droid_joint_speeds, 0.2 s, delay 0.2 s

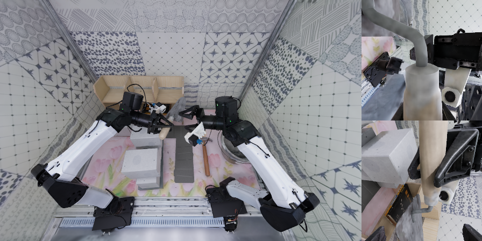R joints 20 62 76 -38 -40 -105, 253 -93 391, 41 85 -33, 19 28 94, 79. L joints -36 89 96 -46 62 -51, 232 -25 381, -21 -93 -29, -10 -27 96, 29. Camera -75 -44 804, 63 -6 -78, -10 -100 0

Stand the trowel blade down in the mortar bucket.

[0.01, 0.13, 0.19, -0.11, -0.01, -0.12, 0.10, 0.00, 0.00, 0.00, 0.00, -0.01, 0.00, 1.00]
